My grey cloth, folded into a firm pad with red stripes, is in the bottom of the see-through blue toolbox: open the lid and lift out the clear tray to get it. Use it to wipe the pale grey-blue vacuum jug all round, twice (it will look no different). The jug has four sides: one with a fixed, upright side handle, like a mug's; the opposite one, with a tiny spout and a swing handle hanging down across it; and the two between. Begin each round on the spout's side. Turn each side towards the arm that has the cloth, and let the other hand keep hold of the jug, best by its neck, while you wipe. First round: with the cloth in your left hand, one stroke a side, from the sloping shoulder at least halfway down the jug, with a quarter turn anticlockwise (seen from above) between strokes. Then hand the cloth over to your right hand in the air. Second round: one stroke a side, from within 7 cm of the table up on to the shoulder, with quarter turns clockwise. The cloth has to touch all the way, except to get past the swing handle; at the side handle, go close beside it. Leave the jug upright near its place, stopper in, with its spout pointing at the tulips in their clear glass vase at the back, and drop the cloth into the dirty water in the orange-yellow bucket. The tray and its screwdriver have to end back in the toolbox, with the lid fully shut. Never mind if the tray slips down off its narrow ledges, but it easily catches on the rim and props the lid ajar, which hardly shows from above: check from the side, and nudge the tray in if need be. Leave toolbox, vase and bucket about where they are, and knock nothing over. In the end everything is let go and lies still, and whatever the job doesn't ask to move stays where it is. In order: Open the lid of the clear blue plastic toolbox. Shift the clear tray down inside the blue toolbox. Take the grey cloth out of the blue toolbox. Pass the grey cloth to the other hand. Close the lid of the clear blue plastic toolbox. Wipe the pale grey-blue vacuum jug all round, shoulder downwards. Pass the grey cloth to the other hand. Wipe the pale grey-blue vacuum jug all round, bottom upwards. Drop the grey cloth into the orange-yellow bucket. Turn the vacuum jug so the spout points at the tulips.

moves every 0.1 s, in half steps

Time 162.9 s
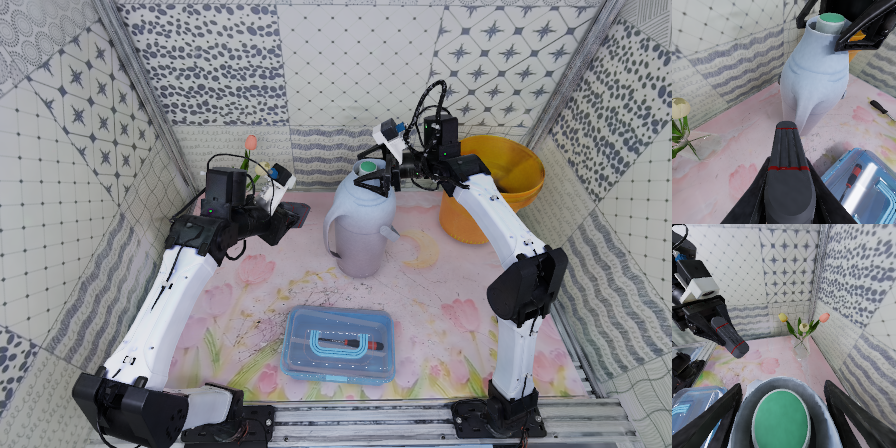C551 R509631394403523511512501599078 L474641368553556563577500436026

R494502474502470504490
R498502476501480503490
R497502477502484501490
R497502482502488501490
R496504486499490502490
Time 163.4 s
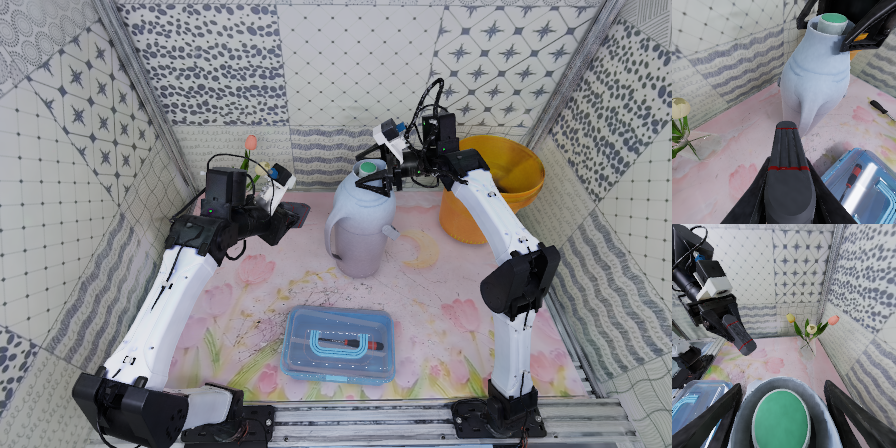C551 R509631393403522504505501600078 L474641368553556563577500436026

R498502487501490503490
R499504490499492502490
R498504492499494502490
R498504496
R498504499
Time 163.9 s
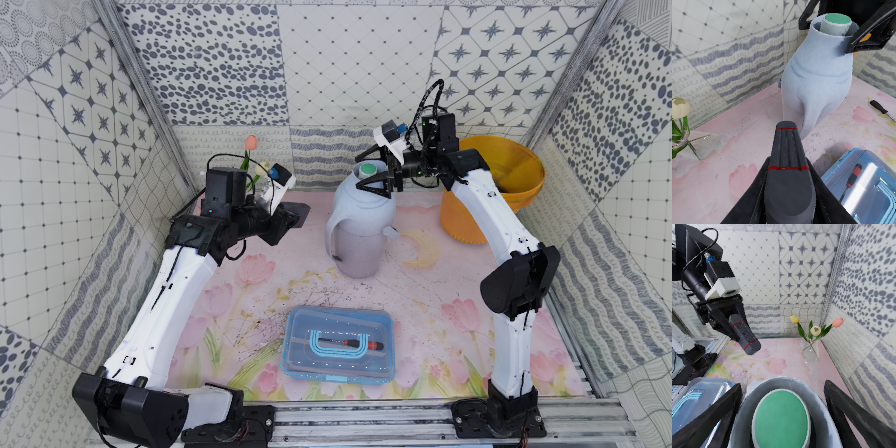C551 R509630391402521501501499600078 L474641368553556563577500436026

R499504502
R499504502
R499504502
R499504502
R501504503
R501504503
R499504502
R499504502
R499508502 L516500523502502501490
